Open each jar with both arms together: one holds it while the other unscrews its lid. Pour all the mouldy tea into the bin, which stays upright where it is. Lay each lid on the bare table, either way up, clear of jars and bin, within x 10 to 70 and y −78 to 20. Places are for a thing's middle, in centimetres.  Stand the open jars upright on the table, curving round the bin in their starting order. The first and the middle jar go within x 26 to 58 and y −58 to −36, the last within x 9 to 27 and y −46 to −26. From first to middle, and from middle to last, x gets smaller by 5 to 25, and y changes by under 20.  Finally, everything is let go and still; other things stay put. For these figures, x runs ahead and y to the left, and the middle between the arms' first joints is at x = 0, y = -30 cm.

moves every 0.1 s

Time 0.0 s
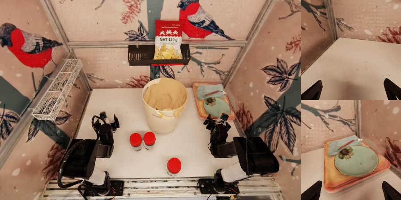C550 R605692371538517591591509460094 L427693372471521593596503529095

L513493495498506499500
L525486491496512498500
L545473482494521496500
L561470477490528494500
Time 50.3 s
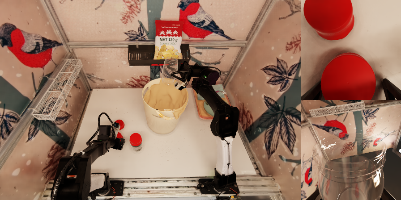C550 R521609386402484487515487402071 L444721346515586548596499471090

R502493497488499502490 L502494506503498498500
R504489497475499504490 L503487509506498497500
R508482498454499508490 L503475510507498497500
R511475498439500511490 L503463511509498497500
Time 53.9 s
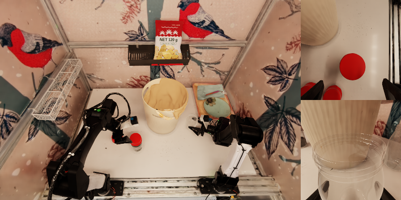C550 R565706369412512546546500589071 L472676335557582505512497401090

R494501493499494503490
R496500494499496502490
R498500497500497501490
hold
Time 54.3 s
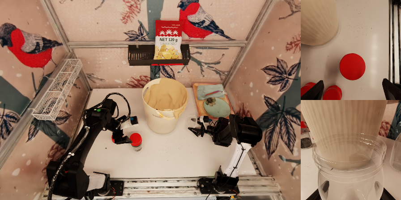C550 R564706367410510542542501591071 L472676335557582505512497401090

hold
hold
hold
hold
hold
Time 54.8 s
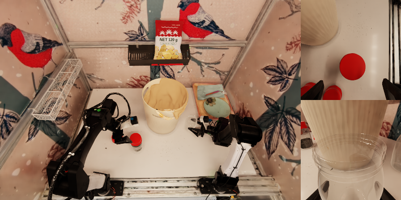C550 R563706367409510541542501591071 L472676335557582504512497401090

hold
hold
hold
hold
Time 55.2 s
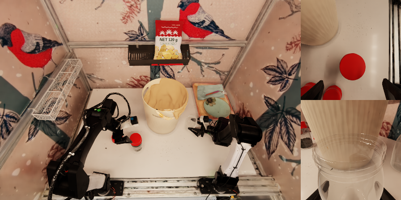C550 R563706367409510541542501591071 L472676335557582504512497401090

R500500501500501500524 L504506500
R500500501500501500524 L507512500501500500500
R500499501500501500521 L511521500501501500500
L513530500
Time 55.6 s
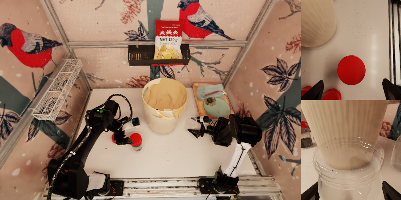C550 R563706367409510541542501591093 L474679334557582503510497401090

L512529503
L510527505503498501500
L507523507503498501500
L506523507503498501500
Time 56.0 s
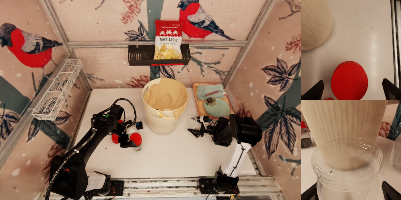C550 R564706368410510542542501591093 L478687334557582502508497400090

L504519506502498501500
L502518505502498502500
L500513504501498502500
L499510503501498502500
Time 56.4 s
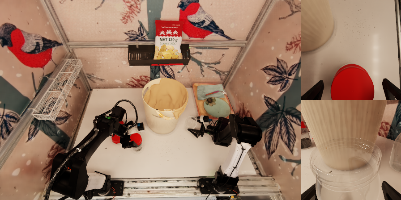C550 R564706368410510542542501591093 L479690335558582504509499400090

L498508501
L498508500
L498508499
L498507499
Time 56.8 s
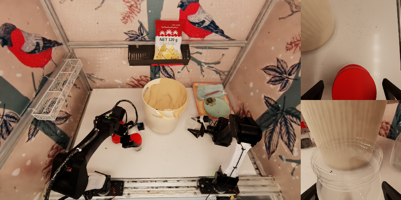C550 R564706367410510542542501591093 L479691335557582504509499400090

L498506499
L499503500
hold
hold
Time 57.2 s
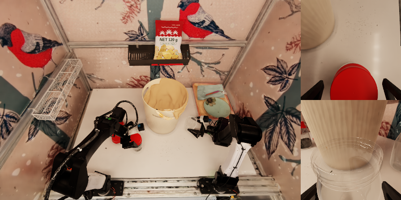C550 R564706367410510542542502591093 L478692335556583505510499401090

hold
hold
hold
L500499499500500500460
L501499499500500500460
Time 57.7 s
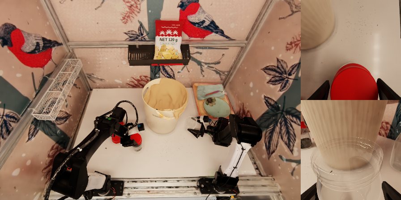C550 R564706367410510542542502591093 L478692335556583505510499401067

R510491495500505498500 L500499499500500500460
R519481490500510495500 L500499499500500500460
R534464483501518491500 L500499499500500500460
R546454481502524487500 L500499499500500500460
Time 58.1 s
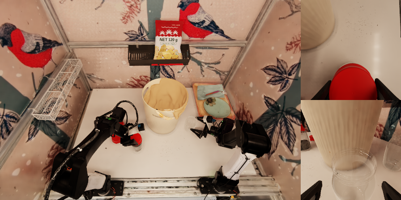C550 R569696364416513552552496585093 L479692335556583505510499401064

R536454469502521486500 L508488492499507499490
R519460459499516487500 L517477485499515499490
R492472450496504491500 L531457475502526496490
R474480446494496494500 L541442469506534492490
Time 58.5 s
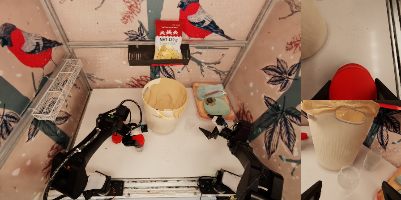C550 R574676352427517566561475575093 L484684331556583498495501400064

R459487446493488496500 L547435462509538488490
R451486447495483497500 L547435456509540486490
R447480448497479496500 L547437455510540485490
R449476450498478495500 L547437456511539485490
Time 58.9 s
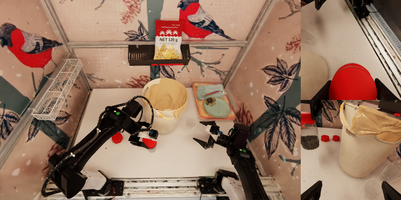C550 R557669334416521550543472586093 L500664319562577484456517412064

R451473450495475494500 L539447464509533486490
R452473450492473493500 L531456471507527488490
R453481455485472490500 L517475482503517492490
R453489458481472488500 L508487491501510495490
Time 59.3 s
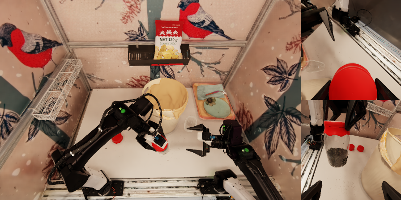C550 R539659317405528516509474596093 L509652311564573475438530427064

R454504475484482490500 L504494495499505497490
R455515488489492492500 L504494497499504497490
R459518500494501496500 L505494498499503497490
R460513509499506499500 L505494498499503497490
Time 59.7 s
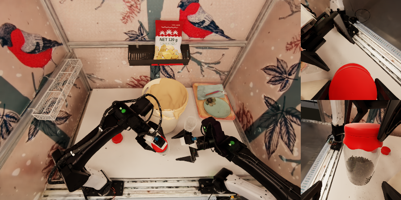C550 R524665309408539494488488599093 L509652310563573474437529428064

R464509516501508501500 L505494499499502497490
R466505517502508502500 L503495499499502497490
R473500516503507503500 L502497499
R478497513503506504500
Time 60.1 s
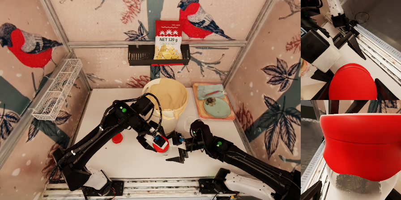C550 R515669310409540496491489599093 L510651310565571472436530429064

R487495511503505504500
R492495509502504503500
R496495508501503502500
R497496506
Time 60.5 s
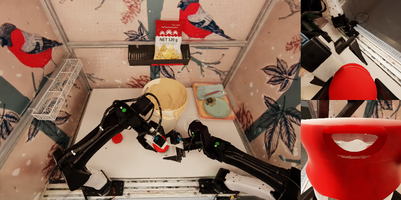C550 R513669312408539500494487599093 L510650310565571471436530430064

R497496504
R497496504
R498496503
R498496502
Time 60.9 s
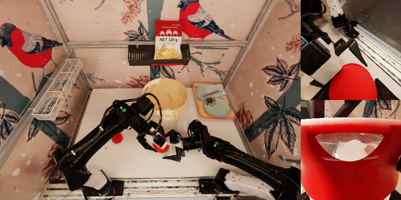C550 R512669313408539501495487599093 L510650310565571471436530430064

R499496501
R499497501
R500497501
R500497500
R500497500
R500497500
R500497500
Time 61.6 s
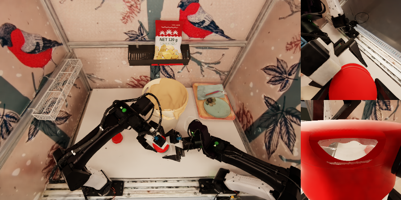C550 R512669313408538501495487599093 L510650310565571471436530430064

R500498500
hold
hold
hold
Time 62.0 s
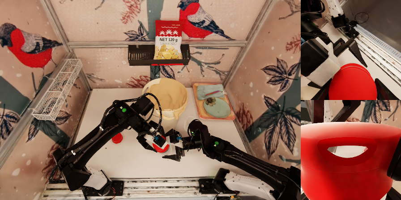C550 R512668313407538501495486599093 L510650310565571471436530430064

R500500500500500500460
R500500500500500500460
R500500500500500500460
R500500501501500500460
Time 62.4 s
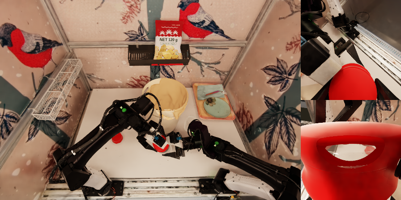C550 R512668313408538500495487599070 L510650310565571472436531430064

R500500501501500500460
R500500501501500501460
L499500500498492499490
L500500500495485498490
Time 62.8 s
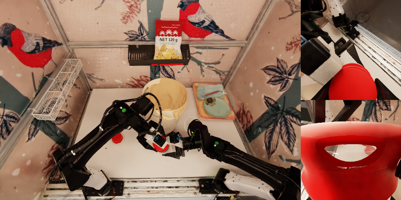C550 R512669313408538501495487599070 L510650310566570473438531428064

L500500501491472496490
L500500501488463495490
L500499502485455494490
R500498502 L501498505482450494490
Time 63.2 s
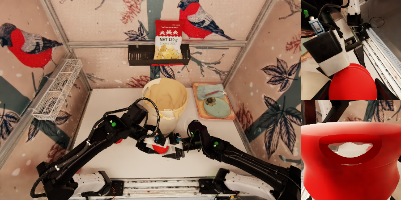C550 R512669311408538498493487599070 L510651309576564490466527410064

R500498504 L501497508480446493490
R501498504 L500498509479444492490
R501499505500503500490 L500500511480444492490
R501500506499504499490 L499500511480445491490
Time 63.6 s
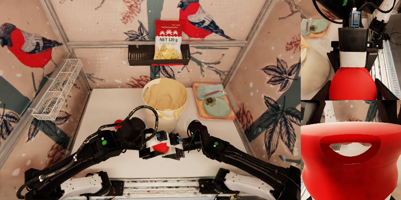C550 R511668310407537497491486599070 L510650309578561516509515401064

R501501506499504499490 L498500511482450491490
R501501506499504499490 L497500511484454491490
R501502505499504498490 L497499509486460491490
R501502504499503498490 L496497508488465492490
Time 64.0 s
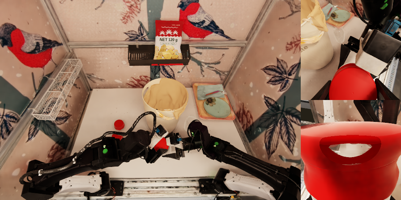C550 R512668311407537498493486599070 L510650310568560542554498416064

R501502503 L495492505491474494490
R501501501 L494487502494481495490
L491481499496488496490
L489479497498493497490
